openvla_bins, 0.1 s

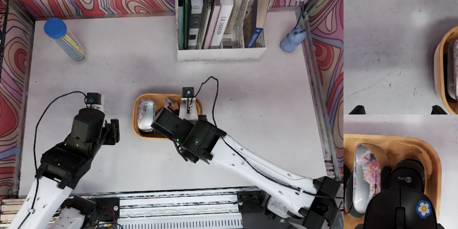R 46 22 705, 0 -22 98, 100 -1 0, 59. L -206 23 698, 1 -37 93, 100 2 0, 64. Camera 834, 0 -22 -97

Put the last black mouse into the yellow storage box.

128 128 130 129 128 128 48 127 128 128 128 128 128 178
